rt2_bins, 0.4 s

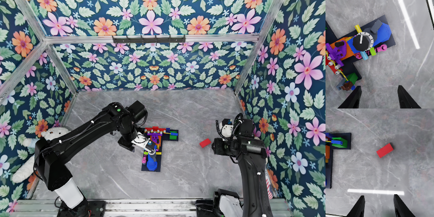R 218 -305 180, 45 18 -88, 0 -98 -20, 42. L 234 65 171, -2 -13 -99, -88 48 -4, 54. Camera -119 -67 883, 62 1 -78, 0 -100 -1

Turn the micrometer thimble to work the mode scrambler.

0 128 128 128 128 128 128 138 129 152 131 111 138 183 105
